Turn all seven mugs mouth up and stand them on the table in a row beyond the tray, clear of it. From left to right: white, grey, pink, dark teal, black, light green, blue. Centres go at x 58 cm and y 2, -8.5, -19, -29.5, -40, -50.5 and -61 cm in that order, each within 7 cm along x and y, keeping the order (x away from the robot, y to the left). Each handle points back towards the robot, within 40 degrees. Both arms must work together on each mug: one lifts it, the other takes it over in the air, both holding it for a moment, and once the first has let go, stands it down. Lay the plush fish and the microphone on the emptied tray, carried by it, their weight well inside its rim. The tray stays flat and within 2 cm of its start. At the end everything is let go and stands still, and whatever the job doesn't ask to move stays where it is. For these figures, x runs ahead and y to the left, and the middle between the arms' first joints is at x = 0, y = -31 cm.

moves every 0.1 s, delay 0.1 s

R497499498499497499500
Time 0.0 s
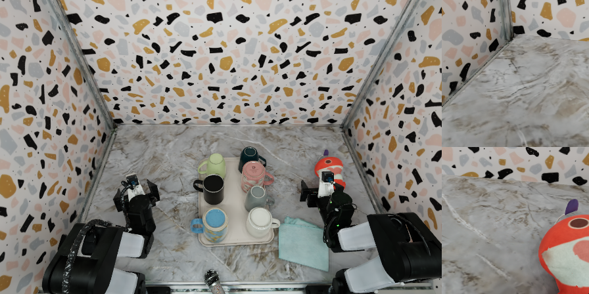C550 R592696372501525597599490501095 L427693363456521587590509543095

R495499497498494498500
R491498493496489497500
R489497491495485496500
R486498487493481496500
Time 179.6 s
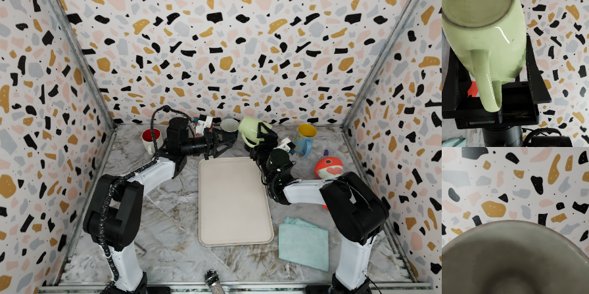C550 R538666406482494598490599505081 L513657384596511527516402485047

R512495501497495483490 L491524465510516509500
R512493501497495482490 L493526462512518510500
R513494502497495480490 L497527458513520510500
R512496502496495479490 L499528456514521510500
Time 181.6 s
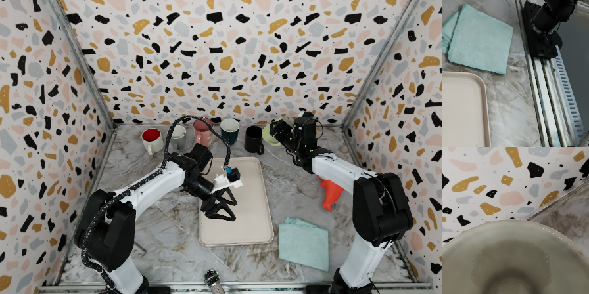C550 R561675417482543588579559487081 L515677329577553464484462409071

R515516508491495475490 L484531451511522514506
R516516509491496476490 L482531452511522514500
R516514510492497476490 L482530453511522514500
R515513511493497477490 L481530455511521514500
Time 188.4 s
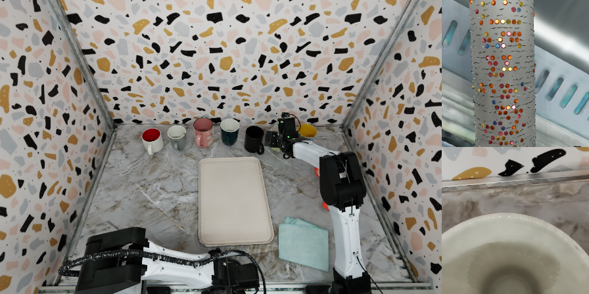C550 R570707436506564576600500492094 L508719275511597477412499452076

L501504500
L500504500
L500503500500500500460
L500501500500500500460
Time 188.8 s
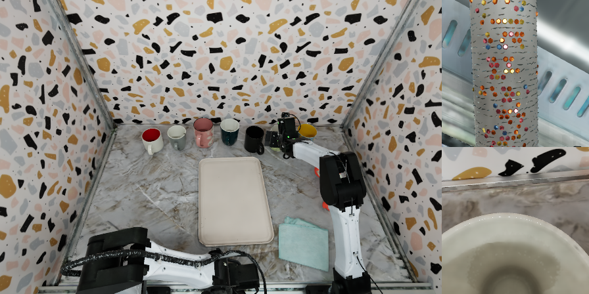C550 R570707436506564576600500492094 L508720275511597477412498452057

L501500500500500500460
L501500500500500500463
L500500500500500500467
L500500500500500500467
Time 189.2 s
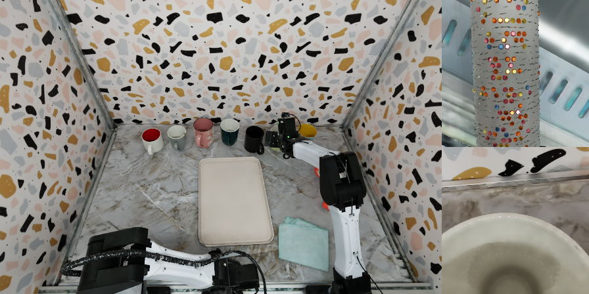C550 R570707436506564576600500492094 L508720275511597477412499452035

L500500500500500500467
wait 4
R499493492 L500488500
R499485485 L500476500
R499480480 L500461500
R500471477 L503447500
R499464479 L506442500500500496490
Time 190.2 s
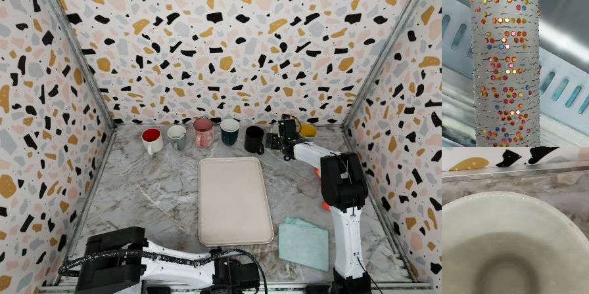C550 R570707432506566575600499492094 L507715275509597478413497452035

R499465476500501500500 L503443504500496497490
R501470471 L497447507500491499490
R504478467497501500500 L494453513499484500490
R507482465496501500500 L495456518499479500490
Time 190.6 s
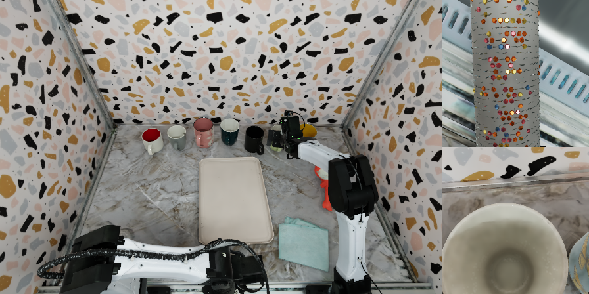C550 R570697427506564576600500493094 L509701276512597479415499447035

R509485466496501500500 L496462524499475499490
R510487467496501501500 L497467527500473499490
R512489467496501501500 L498472530500472498490
R512491467495501501500 L499475532500472497490
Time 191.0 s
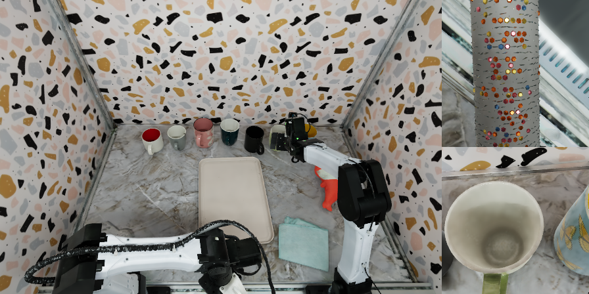C550 R572693419506566575600499493094 L507694284514597482432496427035

R512493467495501501500 L501478534501472496490
R515495467495501502500 L501480535501472495490
R518497466495501502500 L502481537502472495490
R519498466494501502500 L503482539502471494490
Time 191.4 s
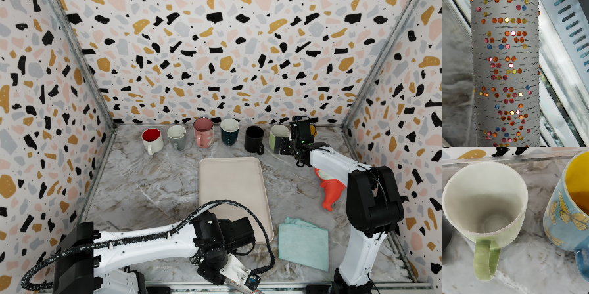C550 R575692411506568573600499492094 L505693295517598486456495410035

R518499467494501501500 L504484541503472494490
R517499467494500501500 L506485542503472494490
R517502466494500501500 L507487544504472493490
R518503465494500501500 L508489546504472494490
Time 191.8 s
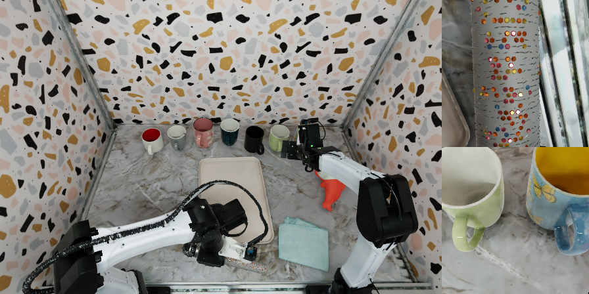C550 R580690403507571570600500490094 L503693306519598492484496401035

R518503465494499501500 L508492548504472494490
R517503466493499501500 L508492549504472494490
R517504466493499501500 L508492549505472494490
R517505466493499501500 L509491550505471494490
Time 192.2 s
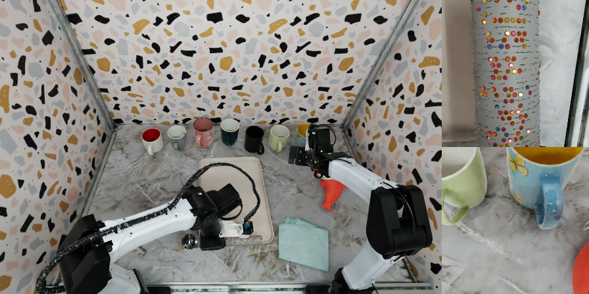C550 R586690396507573568599501489094 L502695318519598498512496401035

R517507464492498500500 L509491550506471494490
R516507464492498500500 L508491551506471494490
R516507464493498500500 L507491552506471494490
R516508463492498501500 L506491552506471495490
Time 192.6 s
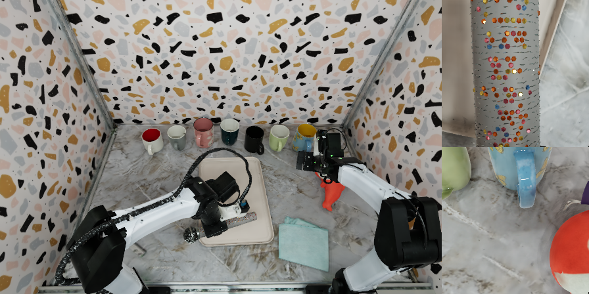C550 R591690388507576565599500489094 L501698330518598504540497408035

R516509463492499501500 L506492552507471495490
R515509464492499501500 L505492551507471495490
R514510463492498501500 L505493551507470495490
R514510463492498501500 L504493551507470495490
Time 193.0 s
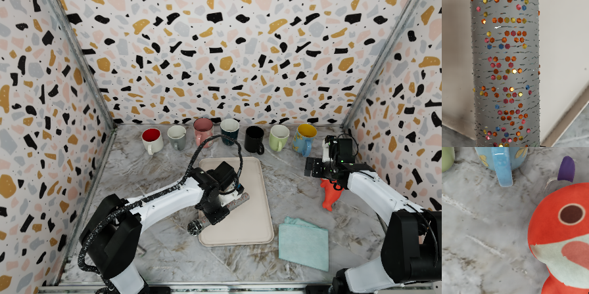C550 R597690380507578562599500488094 L501701341515598510564498423035

R514510464492498501500 L504493550507470495490
R513510464492498501500 L504494548507470496490
R512511464491498501500 L503495546507469496490
R512512464491498501500 L503497545507469496490
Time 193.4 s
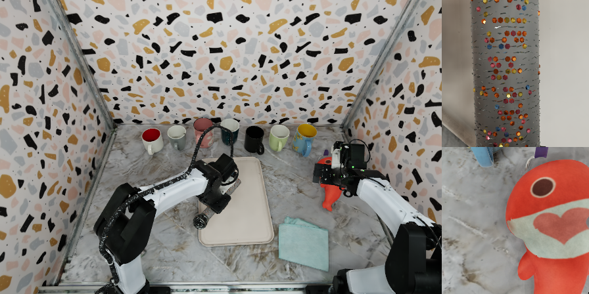C550 R603690373508580560599500487094 L500704352510598514583499444035

R511512464491498501500 L502499541507470497490
R511512464491497502500 L501500540508471497490
R509512465492497502500 L501503535508474497490
R508512466492497502500 L501505532508477497490
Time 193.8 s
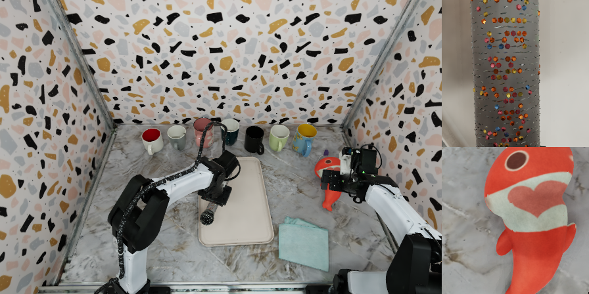C550 R609690366509582556599499486094 L500710359505598517595501468035

R505512468492497502500 L502507527508484497490
R503512471492497502500 L503507523508490497490
R501512474493497502500 L503505520508494497490
R498512478493497503500 L501501516507496498490
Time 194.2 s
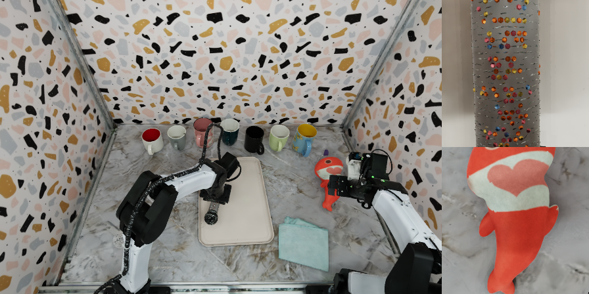C550 R612690361509584554599498486094 L501715362504598520598500479035

R497511480494498503500 L499503513505497499490
R497511482494498503500 L498504512505498499490
R497510482495498503500 L498504511505498499490
R497510482495498503500 L497504510504498499490
